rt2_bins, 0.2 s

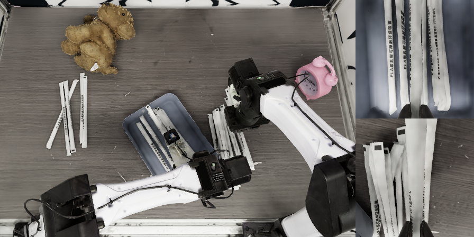R 292 -204 73, -1 0 -100, 23 -97 -1, 7. L 176 -48 74, 34 19 -92, 51 -86 0, 7. Camera 52 -29 843, 32 0 -95, 0 -100 0

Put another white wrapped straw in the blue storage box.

0 128 128 128 128 128 128 238 126 127 109 129 127 129 238
